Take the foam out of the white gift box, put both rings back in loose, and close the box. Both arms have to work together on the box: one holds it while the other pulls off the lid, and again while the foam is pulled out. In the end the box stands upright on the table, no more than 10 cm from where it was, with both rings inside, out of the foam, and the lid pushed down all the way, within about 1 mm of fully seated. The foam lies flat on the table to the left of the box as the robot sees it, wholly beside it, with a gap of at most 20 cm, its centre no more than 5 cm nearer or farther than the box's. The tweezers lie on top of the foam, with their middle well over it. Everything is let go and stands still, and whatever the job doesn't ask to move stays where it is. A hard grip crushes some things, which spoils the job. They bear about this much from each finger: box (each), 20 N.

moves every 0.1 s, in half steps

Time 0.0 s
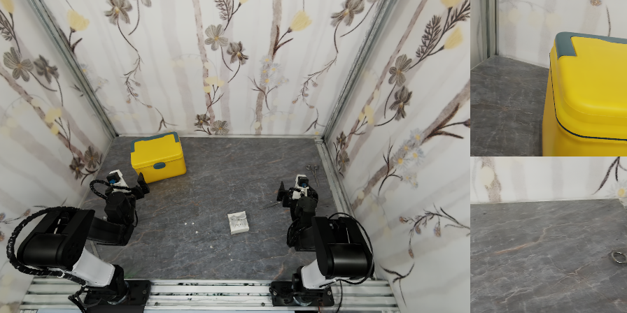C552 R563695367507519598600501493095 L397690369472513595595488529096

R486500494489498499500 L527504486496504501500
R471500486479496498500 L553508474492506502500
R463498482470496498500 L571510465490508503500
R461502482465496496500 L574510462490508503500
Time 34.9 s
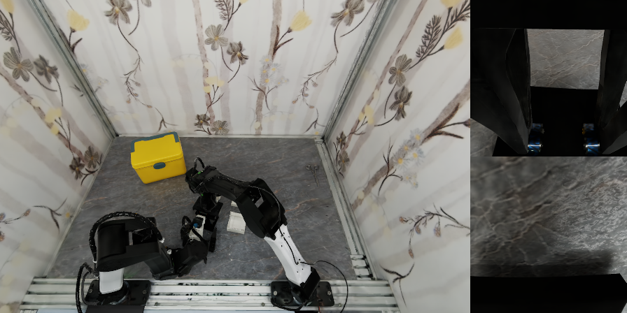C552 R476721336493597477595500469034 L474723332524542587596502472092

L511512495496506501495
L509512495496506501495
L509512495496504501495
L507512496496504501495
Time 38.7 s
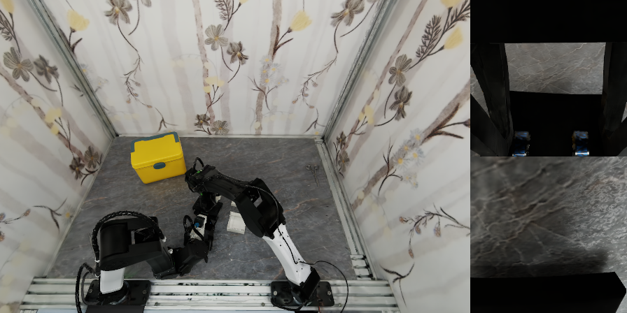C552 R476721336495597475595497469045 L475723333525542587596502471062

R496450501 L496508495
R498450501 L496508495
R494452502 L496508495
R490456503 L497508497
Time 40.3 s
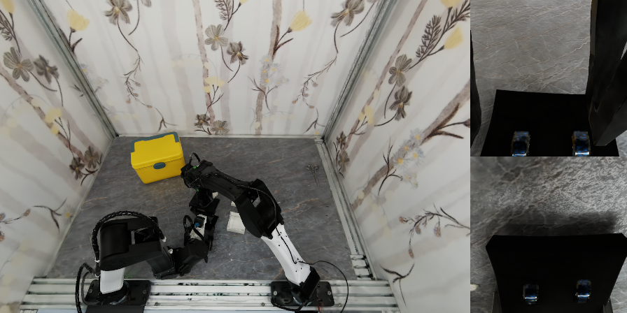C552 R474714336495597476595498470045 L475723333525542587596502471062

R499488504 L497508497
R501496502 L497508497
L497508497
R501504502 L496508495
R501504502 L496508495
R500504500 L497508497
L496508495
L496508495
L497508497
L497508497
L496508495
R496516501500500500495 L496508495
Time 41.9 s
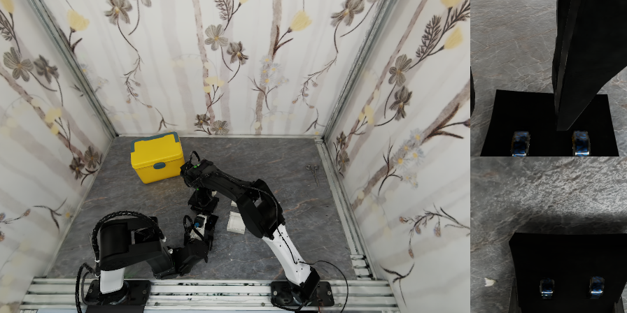C552 R472714338492597479595502469031 L475723333525542587596502471062

R499564498496500495490 L496508495
R503566495496500495493 L496508495
R501564496496500495500 L497508497
R499552498 L496508495
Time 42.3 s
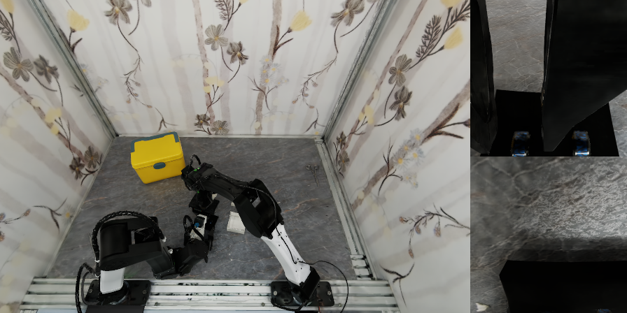C552 R472719338492597478595501469023 L475723333525542587596502471062

R499542498 L496508495
R503536495 L496508495
R503532495 L497508497
R504532493496498495495 L497508497
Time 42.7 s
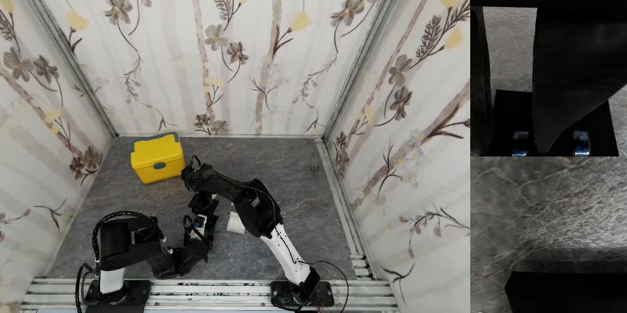C552 R472720338492597479595501469022 L475723333525542587596502471062

R504532493496498495495 L496508495
R504528493496498495490 L497508497
R502520493497498497491 L497508497
R503520495497498497492 L496508495
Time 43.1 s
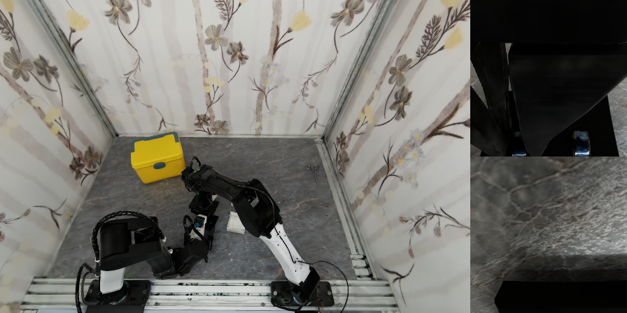C552 R472721338493597478595500469011 L475723333525542587596502471062

R501520496498500499494 L496508495
R499520496498500499495 L496508495
R497518497498500499495 L497508497
R498518499498498501495 L496508495
R497518497498498501495 L496508495
R498500499498500499505 L496508495
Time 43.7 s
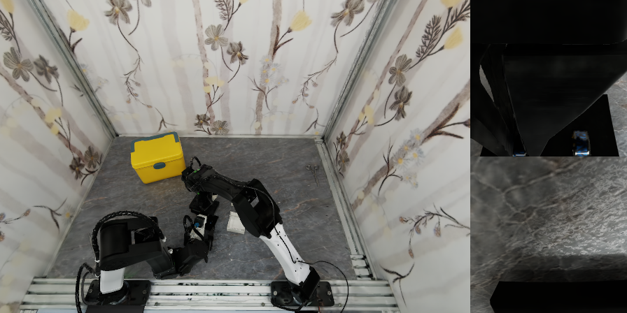C552 R473721338493597477595499469007 L475723333525542587596502471062

R498482499 L496508495
R498464499 L497508497
R498446499 L497508497
R501424498506498500500 L496508495
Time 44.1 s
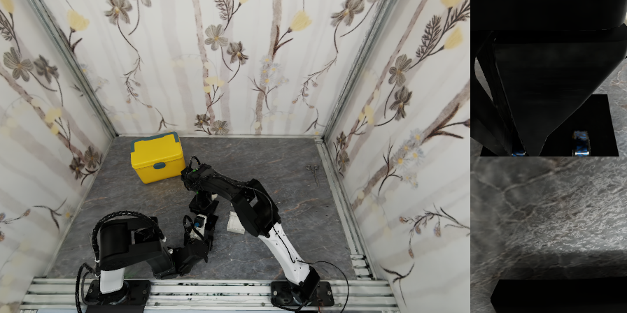C552 R473720338495597476595497469007 L475723333525542587596502471062

R508404498512498499500 L496508495
R534402496518496499500 L496508495
R561398495523492500500 L496508495
R590408494523490500500 L494508495
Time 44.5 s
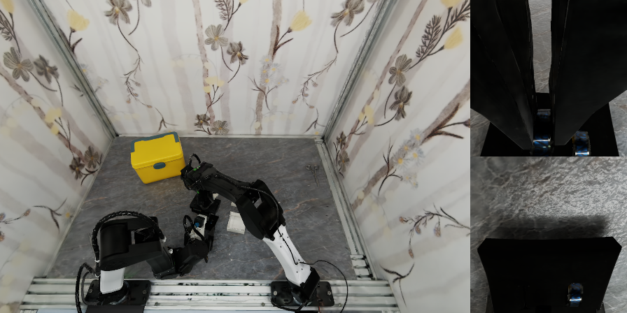C552 R475715336497598479596496471007 L475723333526542587596501471062

R598428500523486500500 L494508495
R578448504517484501500 L493508498
R570462511518484503500 L493508498
R561466517520484505500 L493508498
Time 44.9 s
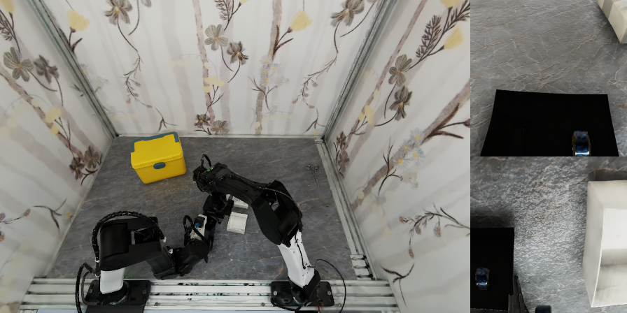C552 R490711333502599483597494477007 L475723333526542587596501471062

R559462516521486506500 L493508498
R547456519521486508500 L493508498
R535462521519490509500 L493508498
R527470519517492508500 L493508498
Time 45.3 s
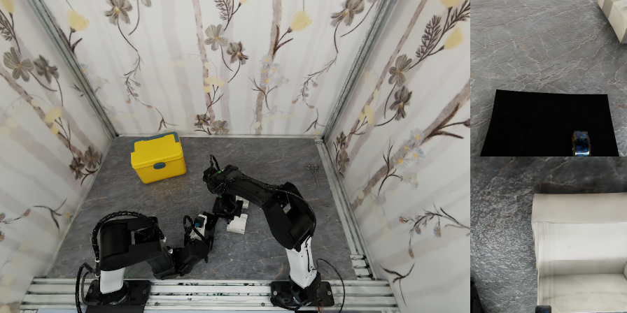C552 R498710333502599486598495481007 L475723333526542587596501471062

R522476519514494506500 L493508498
R520476517512496507500 L493508498
R520472517512496507500 L493508498
R520470517514496506500 L493508498
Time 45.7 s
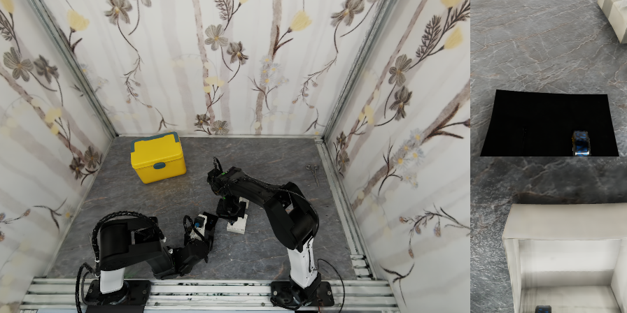C552 R501713333502599486598495482007 L475723333526542587596501471062

R517470516514496506500 L493508498
R513470517514498506500 L493508498
R509466518512498507500 L493508498
R506464519512498507500 L493508498
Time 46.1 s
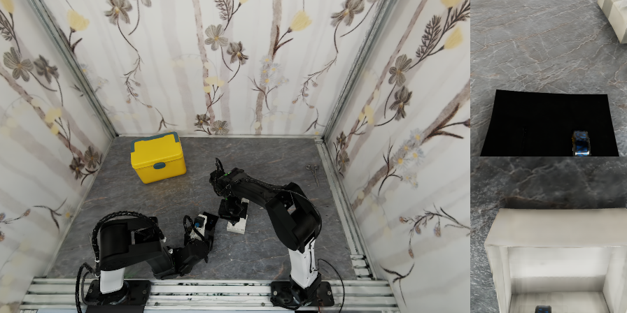C552 R502714332502599487598495483007 L475723333526542587596501471062

R505464517512498507500 L493508498
R505464515512498507500 L493508498
R505464515512500505500 L493508498
R504466513512500505500 L493508498
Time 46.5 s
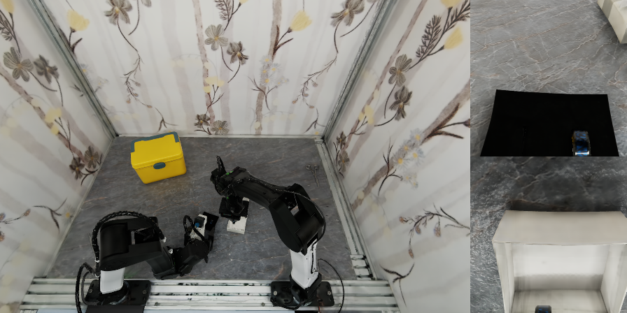C552 R503712334501599490599498483007 L475723333526542587596501471062

R502478508507500502500 L493508498
R501492504 L493508498
L493508498
L493508498
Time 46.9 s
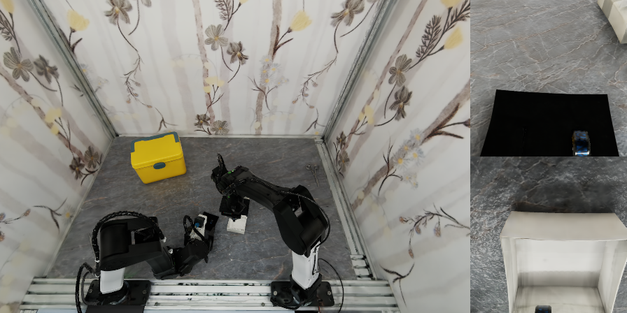C552 R503709335499600493599499483007 L475723333526542587596501471062

L493508498
L493508498
L493508498
R500520500 L493508498
R502538499 L493508498
R502552499 L493508498
R503562497 L493508498
R500560500 L493508498
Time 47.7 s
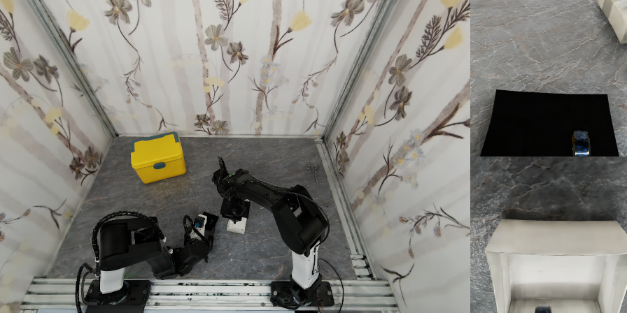C552 R504713334499600493599499483007 L475723333526542587596501471062

R499558502 L493508498
R498544501 L493508498
R498532501 L493508498
R499524498 L493508498
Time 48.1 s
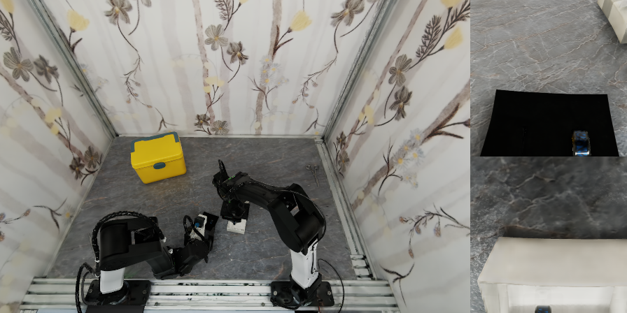C552 R503717335499600494599500483007 L475723333526542587596501471062

R501522498 L493508498
R503522495498500499514 L493508498
R505522494497500497512 L493508498
R504520493497500497507 L493508498
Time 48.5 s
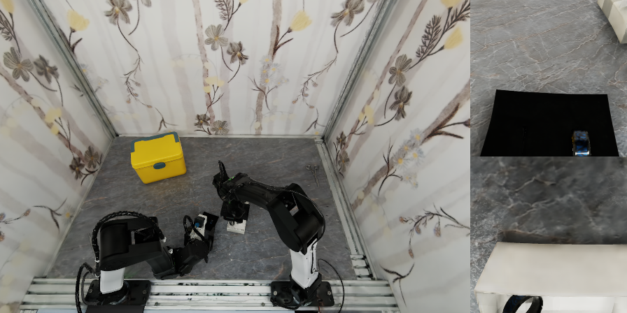C552 R503718335499600494599500483019 L475723333526542587596501471062

R501512496 L493508498
R499504498 L493508498
L493508498
R500478500 L493508498
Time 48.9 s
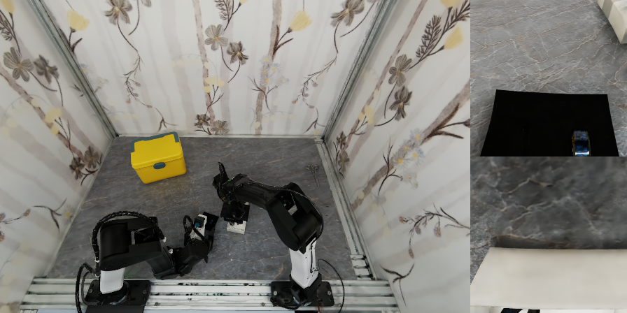C552 R504720334500600493599499483019 L475723333526542587596501471062

R500458500 L493508498
R500438500 L493508498
R497420503 L493508498
R473422502499502502500 L493508498
